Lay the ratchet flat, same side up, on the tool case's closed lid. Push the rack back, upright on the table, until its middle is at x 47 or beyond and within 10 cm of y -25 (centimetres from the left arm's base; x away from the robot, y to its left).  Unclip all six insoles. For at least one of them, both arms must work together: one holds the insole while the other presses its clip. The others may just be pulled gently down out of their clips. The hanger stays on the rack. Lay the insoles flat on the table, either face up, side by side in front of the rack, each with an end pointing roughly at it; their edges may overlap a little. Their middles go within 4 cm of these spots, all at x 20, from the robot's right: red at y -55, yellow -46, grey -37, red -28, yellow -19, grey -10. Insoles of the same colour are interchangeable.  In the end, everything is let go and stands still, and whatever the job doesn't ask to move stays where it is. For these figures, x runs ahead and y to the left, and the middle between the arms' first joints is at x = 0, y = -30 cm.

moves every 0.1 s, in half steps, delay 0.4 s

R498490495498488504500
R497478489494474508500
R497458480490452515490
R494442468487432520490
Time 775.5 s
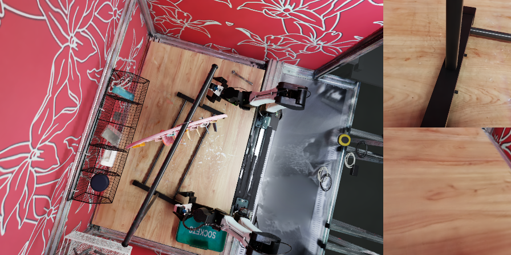C584 R523811340424541551546479586094 L480809183412544519520498598095

R489436451483414523487
R487438434482402522492
R482432423481394524489 L479488505503506511492
R482418418482390529492 L461474509505514521492
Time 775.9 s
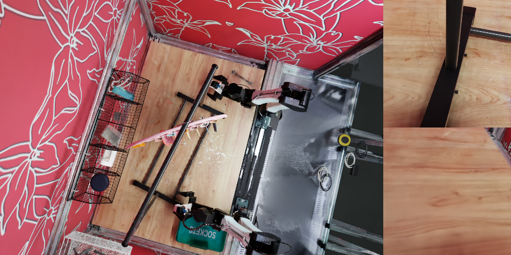C584 R523805341416537539536485592085 L480809183412544519520498598095

R489432404482392529491 L429452519509526539481
R503454391482396527495 L405420527513536557485
R511478388486414522500 L404402533515536562485
R516486400492432520500 L417388538514534564493
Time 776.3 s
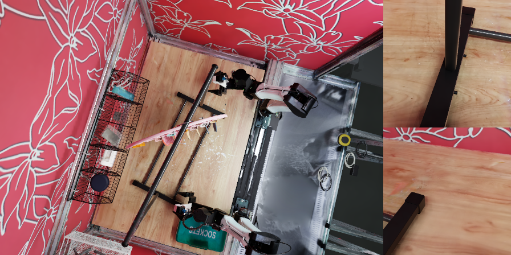C584 R521796337404528498497497600071 L479810183412544520522498598087

R512484434498456517500 L449400532510526550500
R509486457500472513500 L473424522506518537500
R506492476501484507500 L487448511503510524500
R504496484500490504500 L490466506501506516500
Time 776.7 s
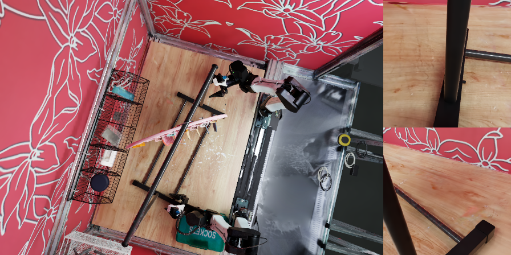C584 R521793325411517457457505590066 L466807185410528533533496594066

R504500488499494502500 L491476504501504512500
R501500489 L492482503500502509500
R502502492 L493484501499502506500
R501504494 L494486499
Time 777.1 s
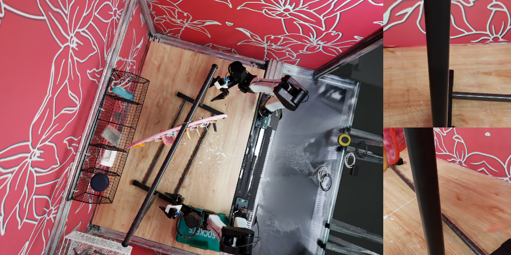C584 R522791321415512449449502586066 L464800188410516539540498592066

R502504496 L496492500
hold
hold
hold
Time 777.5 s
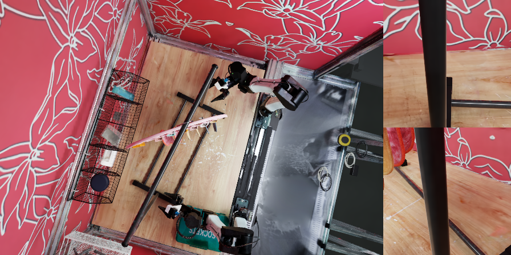C584 R522791320416511447447501585066 L463798188410513540541500591066

hold
R482502482500500500492 L474502502500500500493
R465504464500500500492 L448504504500500500493
R452506459500502500478 L433508512501500498477
R447504472500508500482 L437518517500500496481
R457498496502512501479 L464522513501500494478
